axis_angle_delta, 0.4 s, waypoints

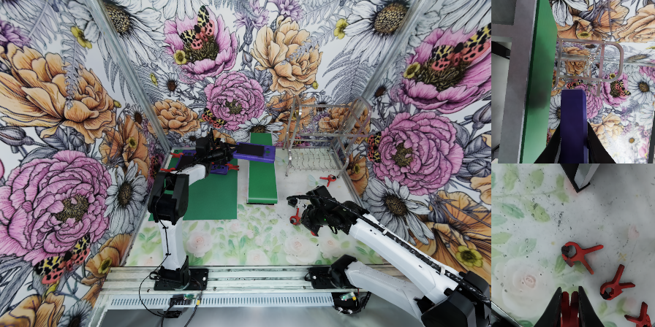R 203 -198 115, 32 16 -93, 79 -59 17, 18. L 518 84 225, 41 -91 -6, 9 -2 100, 22. Camera -65 58 796, 65 -1 -76, -1 -100 0

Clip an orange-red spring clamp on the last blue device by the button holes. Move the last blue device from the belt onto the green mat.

right position: 1.8 2.9 4.0; rotation: 0.17 -0.75 0.64 13.9; gripper: 0.0
left position: -6.5 1.5 4.8; rotation: -0.11 -0.41 -0.91 12.4; gripper: 0.0
